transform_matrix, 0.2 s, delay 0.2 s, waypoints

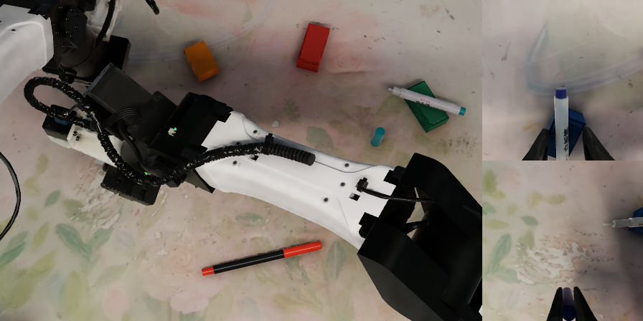R 271 176 63, 14 49 -86, 96 -28 0, 12. L 420 210 35, 23 -7 -97, -25 -97 1, 33. Camera 4 -1 855, 33 3 -94, 0 -100 -3
right matrix: 0.244 0.959 0.142 0.271 0.826 -0.282 0.488 0.176 0.509 -0.003 -0.861 0.063; gripper: 0.012
left matrix: 0.941 -0.252 0.228 0.420 -0.242 -0.968 -0.069 0.210 0.238 0.010 -0.971 0.035; gripper: 0.033

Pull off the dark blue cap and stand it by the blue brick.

right matrix: 0.240 0.961 0.140 0.272 0.825 -0.277 0.492 0.176 0.511 -0.002 -0.859 0.064; gripper: 0.000
left matrix: 0.940 -0.243 0.238 0.409 -0.236 -0.970 -0.060 0.230 0.245 0.001 -0.969 0.082; gripper: 0.034
